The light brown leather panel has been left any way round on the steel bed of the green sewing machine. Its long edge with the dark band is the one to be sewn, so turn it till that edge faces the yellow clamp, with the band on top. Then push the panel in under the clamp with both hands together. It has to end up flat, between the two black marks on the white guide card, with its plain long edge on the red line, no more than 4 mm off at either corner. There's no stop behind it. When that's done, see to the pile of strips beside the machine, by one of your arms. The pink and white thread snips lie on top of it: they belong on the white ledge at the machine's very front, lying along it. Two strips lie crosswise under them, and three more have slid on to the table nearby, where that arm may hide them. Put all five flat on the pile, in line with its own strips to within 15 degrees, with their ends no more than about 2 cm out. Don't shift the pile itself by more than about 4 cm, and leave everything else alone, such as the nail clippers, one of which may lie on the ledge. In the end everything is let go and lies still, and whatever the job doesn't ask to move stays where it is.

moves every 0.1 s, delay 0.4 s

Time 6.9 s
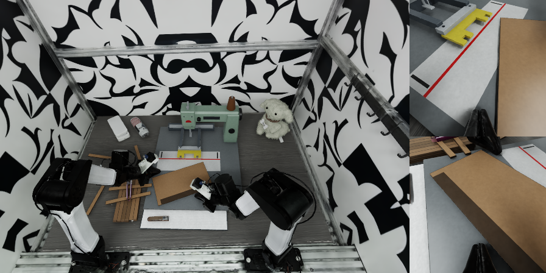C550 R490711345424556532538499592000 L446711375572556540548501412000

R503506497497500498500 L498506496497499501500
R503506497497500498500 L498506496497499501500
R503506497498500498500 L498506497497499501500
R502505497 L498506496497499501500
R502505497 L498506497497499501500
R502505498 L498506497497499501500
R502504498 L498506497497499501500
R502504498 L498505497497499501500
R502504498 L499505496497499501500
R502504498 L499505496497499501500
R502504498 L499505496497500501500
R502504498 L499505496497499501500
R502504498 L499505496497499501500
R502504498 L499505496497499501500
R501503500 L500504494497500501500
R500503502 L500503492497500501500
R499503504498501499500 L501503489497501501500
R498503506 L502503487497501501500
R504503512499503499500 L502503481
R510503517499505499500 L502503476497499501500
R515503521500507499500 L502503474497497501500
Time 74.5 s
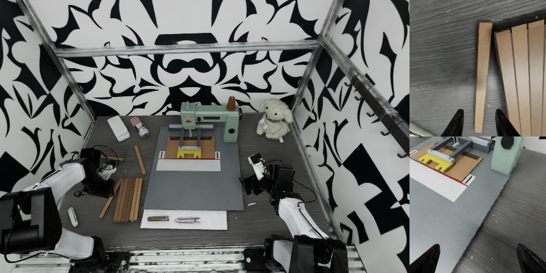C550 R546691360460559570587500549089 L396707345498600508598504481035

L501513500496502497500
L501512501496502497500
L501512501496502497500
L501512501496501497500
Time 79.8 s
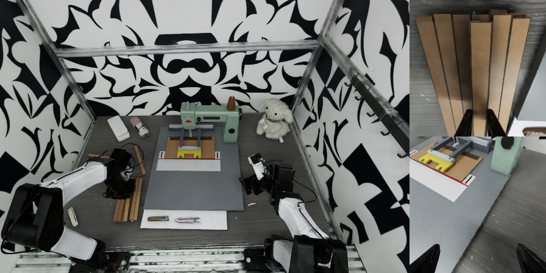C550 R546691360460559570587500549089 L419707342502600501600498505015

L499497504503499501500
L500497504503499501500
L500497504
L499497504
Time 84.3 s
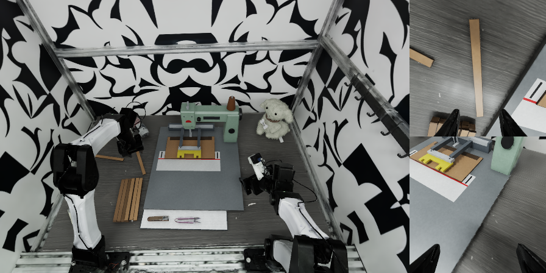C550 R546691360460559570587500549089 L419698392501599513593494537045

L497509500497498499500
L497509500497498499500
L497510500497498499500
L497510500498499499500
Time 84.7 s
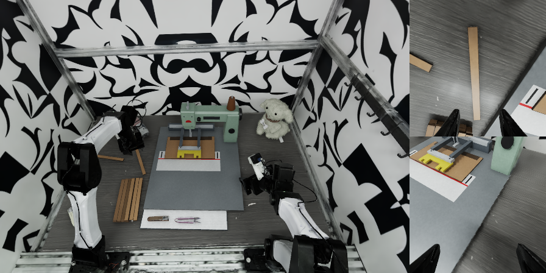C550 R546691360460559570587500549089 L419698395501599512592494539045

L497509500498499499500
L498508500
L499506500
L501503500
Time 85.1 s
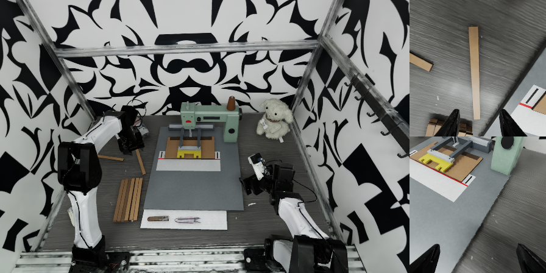C550 R546691360460559570587500549089 L419698395501599511592495539045

hold
hold
hold
L500509501498499500500
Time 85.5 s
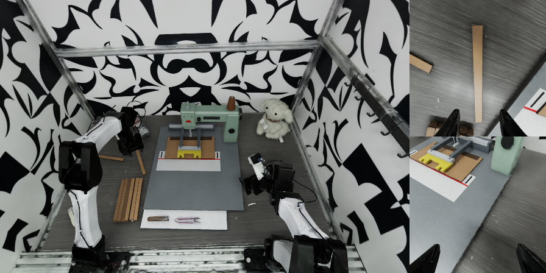C550 R546691360460559570587500549089 L418701395501600509591495540045

L500519501496499500500
L500528501493498500500
L501532501493498500500
L500526501494498501500
L500519501496499501500
L500513502497499501500
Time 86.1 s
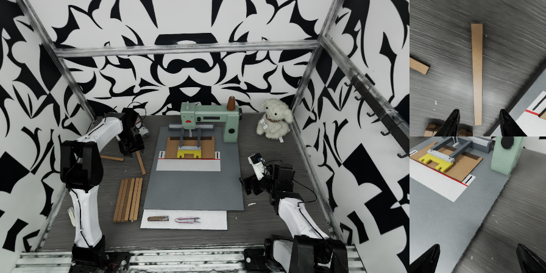C550 R546691360460559570587500549089 L418704395502600507591496541045

L500510502
L500506502
L500504501
L500503501
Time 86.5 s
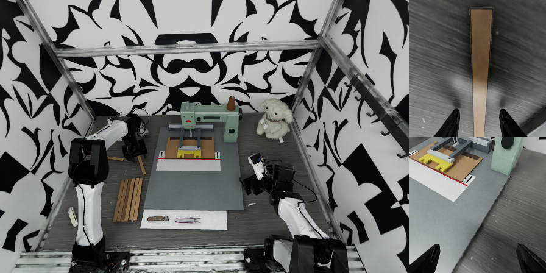C550 R546691360460559570587500549089 L418714394501600499591499542045

L500504501
L500504501499500500495
L500504501499500500495
L500504500499500500492
L499504499499500500492
L500504499499500500492
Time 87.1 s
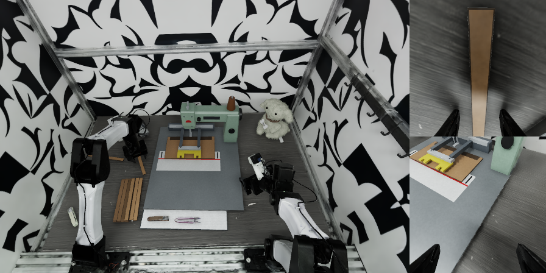C550 R546691360460559570587500549089 L418715395501600499590500543044

L500504499499500500492
L500504499499500500492
L500503498499500500492
L500503498499500500492
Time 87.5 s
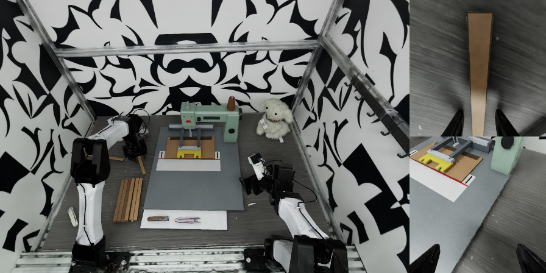C550 R546691360460559570587500549089 L418715395501600499590499543035

L500503498499500500492
L500503498499500501492
L500503497499500501492
L500503497499500500493
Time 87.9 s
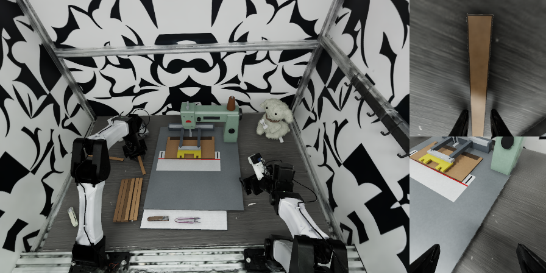C550 R546691360460559570587500549089 L418715396501600499590499543022

L500503497499500500495
L500503497499500500495
L500495497500500500506
L500487497502500500500
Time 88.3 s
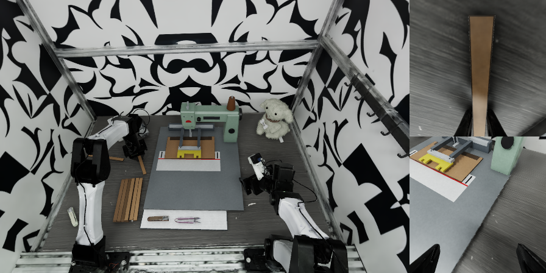C550 R546691360460559570587500549089 L418715396501600499590499543015

L500471497506500499500
L500455496510500499500
L499453482510503499500
L498451475512506499500
L498454474512508500500
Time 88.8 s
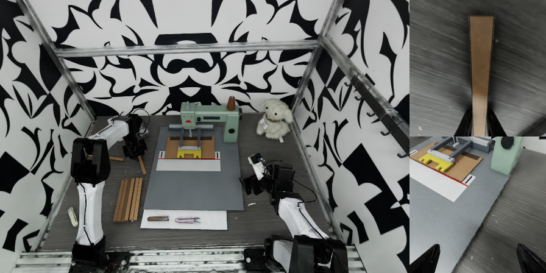C550 R546691360460559570587500549089 L418715396501600500590499543015

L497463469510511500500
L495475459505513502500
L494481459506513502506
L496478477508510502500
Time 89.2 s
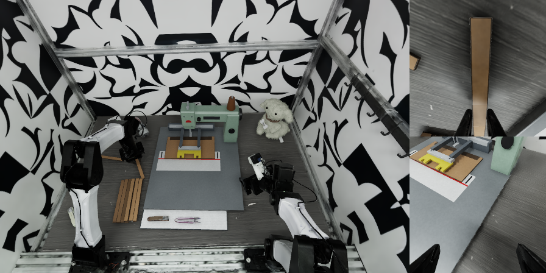C550 R546691360460559570587500549089 L418710388502600504591496542015

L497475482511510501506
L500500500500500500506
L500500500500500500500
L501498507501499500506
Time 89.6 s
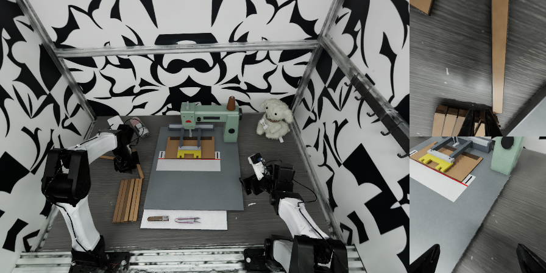C550 R546691360460559570587500549089 L417708374502600501594497535010

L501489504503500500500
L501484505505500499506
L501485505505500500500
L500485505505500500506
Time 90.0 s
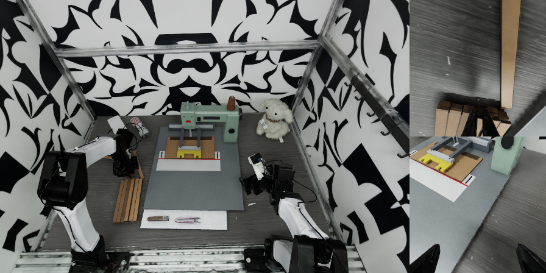C550 R546691360460559570587500549089 L416710369502600500595498531005

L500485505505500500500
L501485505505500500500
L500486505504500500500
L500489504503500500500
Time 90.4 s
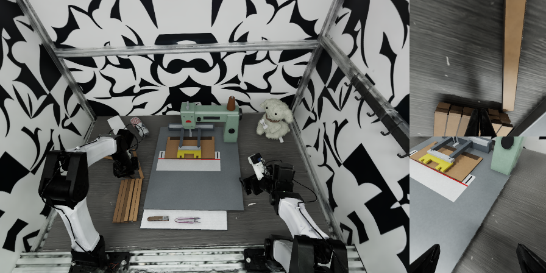C550 R546691360460559570587500549089 L416711369502600499595498532000

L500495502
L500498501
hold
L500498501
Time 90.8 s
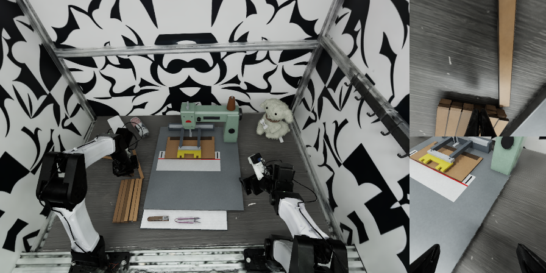C550 R546691360460559570587500549089 L416708369503600502595497532000

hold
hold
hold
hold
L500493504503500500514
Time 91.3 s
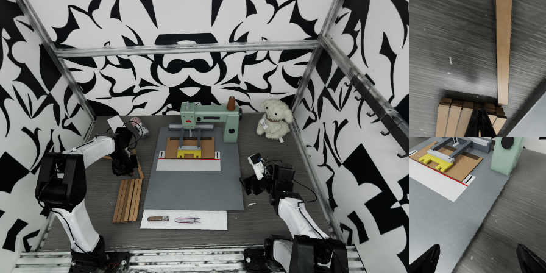C550 R546691360460559570587500549089 L416707370503600503595497532000

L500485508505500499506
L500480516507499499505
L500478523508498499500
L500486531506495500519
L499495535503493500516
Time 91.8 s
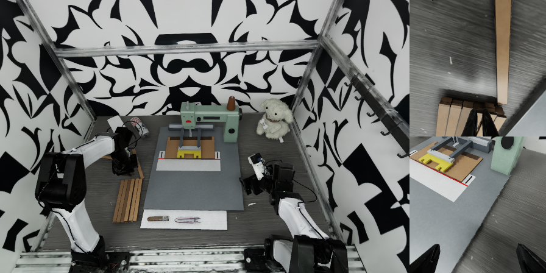C550 R546691360460559570587500549089 L416707370503600503595496532006

L498505538500491501525
L497515535497490501517
L496518521495492501509
L495523511494494501500
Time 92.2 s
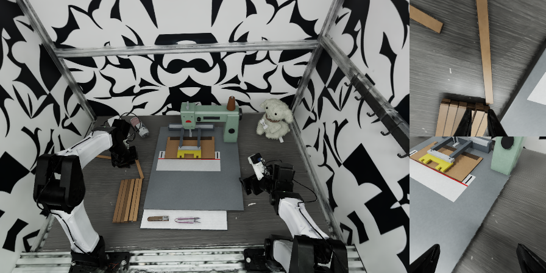C550 R546691360460559570587500549089 L417699377504599512594493532016

L496527505492496501500
L496532502491497502500
L496534500491498502500
L496529497493499502500
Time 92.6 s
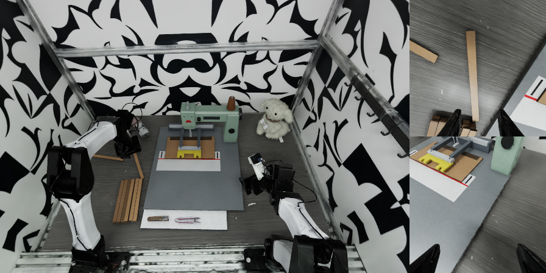C550 R546691360460559570587500549089 L418698390503599516591491540041

L496525497494499501500
L496522499495499501500
L496524499495499501500
L496522499495499501500
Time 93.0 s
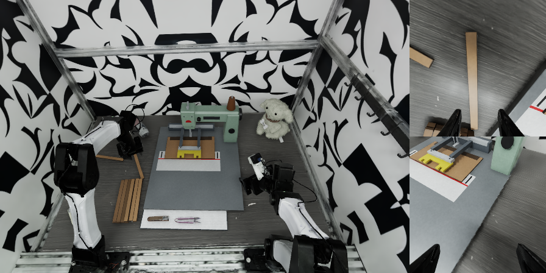C550 R546691360460559570587500549089 L418702392502599511591494542041

L496522499495499501500
L497522499495499501500
L497522499495499501500
L496520498496499501500
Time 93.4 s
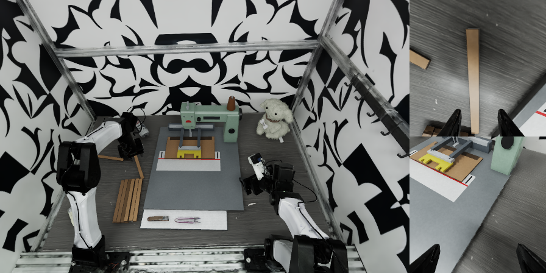C550 R546691360460559570587500549089 L418705391501600508590495542041

L496517497496499501500
L496515498497500501500
L496515498497500501500
L496515498497500501500
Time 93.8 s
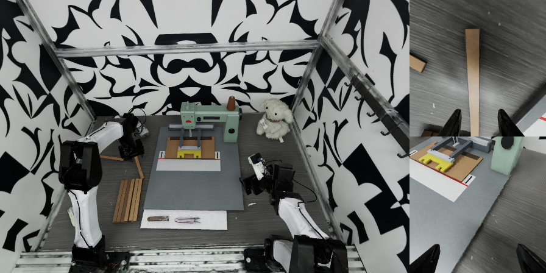C550 R546691360460559570587500549089 L418708391501600506590496543041

L497514498497500501500
L497510499
L498505500
hold
hold
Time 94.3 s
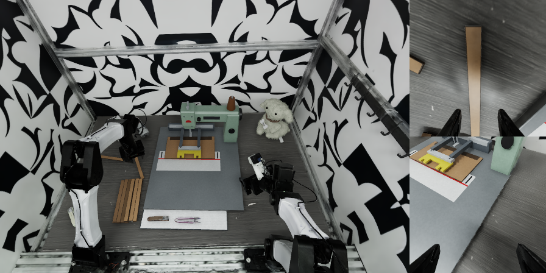C550 R546691360460559570587500549089 L417710391501600504590498543041

hold
hold
hold
L500502498
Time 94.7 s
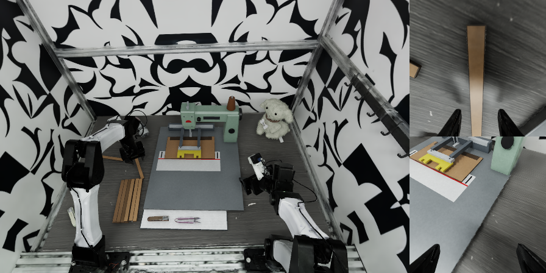C550 R546691360460559570587500549089 L417712391500600503590499543041

L500505496498500499500
L500507495
L500509494496500499500
L501511493496500499500
L502512492496500499500
L502509493496500499500
L502507495
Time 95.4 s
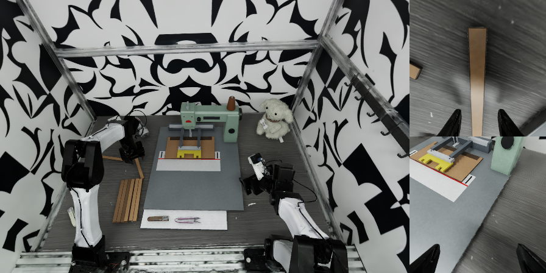C550 R546691360460559570587500549089 L416712391500600503590498544041

L502505496
L502504497
L502504497498500499495
L503504497498500499495
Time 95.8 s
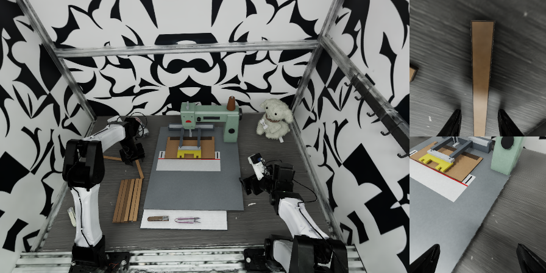C550 R546691360460559570587500549089 L416715390500600501590500544041

L502504497498500499492
L502504496498500499492
L501503497498500499492
L501503497498500499492
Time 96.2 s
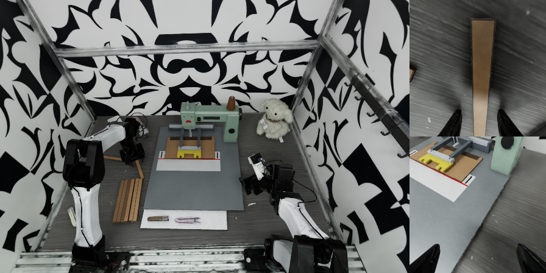C550 R546691360460559570587500549089 L416715390500600501590500544038

L501503497499500499492
L501503497499500500492
L501503497499500500492
L500503497499500500492
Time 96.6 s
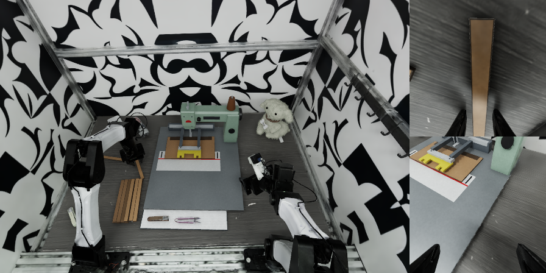C550 R546691360460559570587500549089 L416715390500600500590499544027

L500503497499500500492
L500503497499500500493
L500503497499500500495
L500503497499500500495
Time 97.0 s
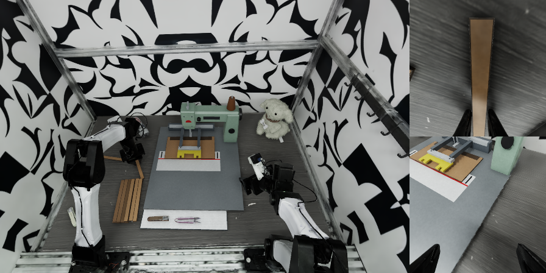C550 R546691360460559570587500549089 L417715390501600500590499544016

L500503497499500500506
L500503497
L500503497
L500503497
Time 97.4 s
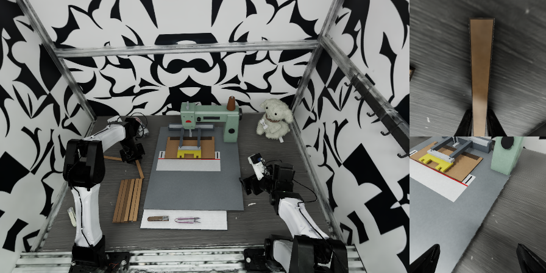C550 R546691360460559570587500549089 L417715390501600500590499544015

L500503497
L500503497
L500503497
L500503497
L500503497
L500503497
L500503497
L500503497
L500503497
L499498499500500500500
L498493501502500500500
L498485502504500500500
L498476503506500500500
L498466504508500499500
L498456505510500499500
L498447505514500499500
L498440504516500499500
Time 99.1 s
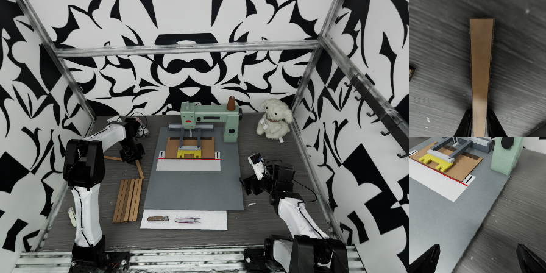C550 R546691360460559570587500549089 L417715390501600500590499544015

L498445492515504500500
L497455481512507501500
L496467471510510502500
L495475465508512503500
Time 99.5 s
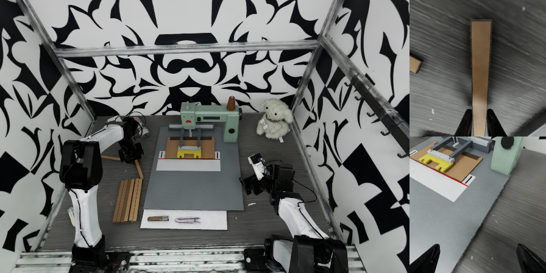C550 R546691360460559570587500549089 L416711389502600503590497544015

L494479462507513504500
L493484457504514505500
L493489451501514506500
L490495444497514507500
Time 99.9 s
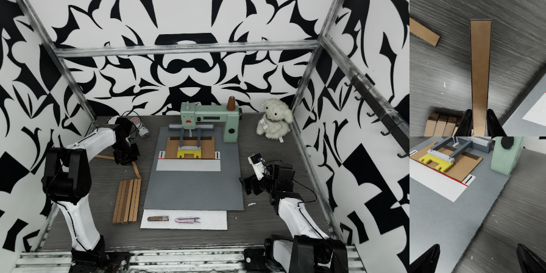C550 R546691360460559570587500549089 L417703382504599512591491540015

L488501438495514509500
L484505436493513510500
L481507435492512512500
L481508427489512512500
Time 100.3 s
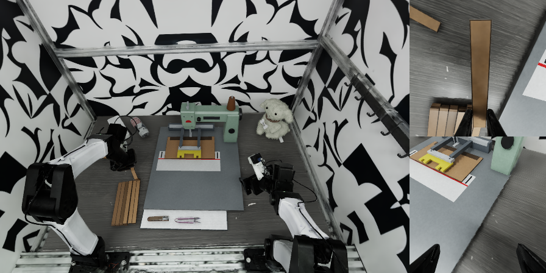C550 R546691360460559570587500549089 L418699375508597522594485531015

L483509435486509511500
L485515435483508510500
L486520437481508510500
L487521438480507509500
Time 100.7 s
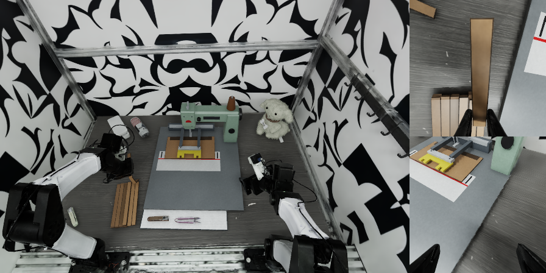C550 R546691360460559570587500549089 L418697364510595530597484516016

L487526441476505509500
L488530446473503509500
L489533448471502508500
L491529452474502507500
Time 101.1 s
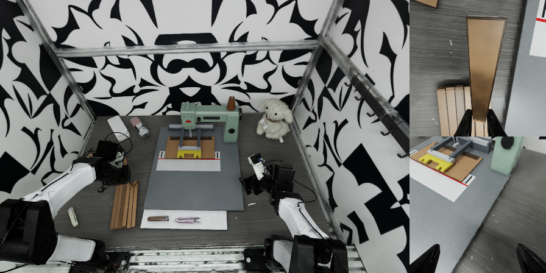C550 R546691360460559570587500549089 L417696357509594532599488509016

L495527457476502504500
L499517468483503502506
L500505483490503501500
L500508484489503501500
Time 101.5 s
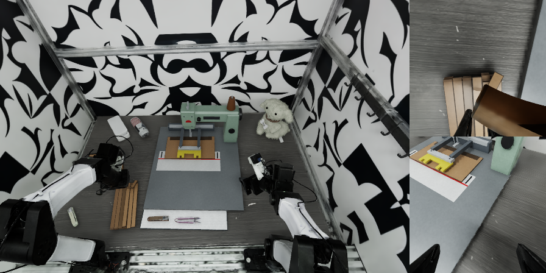C550 R546691360460559570587500549089 L414701352503598522599495509014

L500510483489503502500
L500510483490503502500
L500510482492502501500
L500510482492502501500
